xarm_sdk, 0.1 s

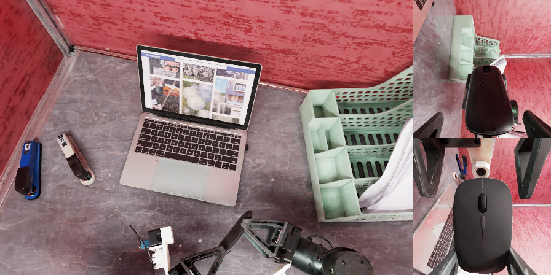R 324 -63 155, 22 98 0, 0 0 100, 57. L 259 -16 151, 79 -61 -3, 1 -2 100, 94. Camera 242 -4 761, 38 10 -92, 23 -97 -1
right.set_servo_cartesian([324.0, -62.5, 155.3, 90.1, -0.1, 167.5])
right.set_gripper_position(516)
left.set_servo_cartesian([259.5, -15.6, 150.8, 91.5, -0.6, 52.4])
left.set_gripper_position(850)

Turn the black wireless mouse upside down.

right.set_servo_cartesian([324.0, -62.5, 155.4, 90.1, -0.1, 167.5])
right.set_gripper_position(418)
left.set_servo_cartesian([267.0, -24.5, 155.6, 90.7, -0.2, 51.7])
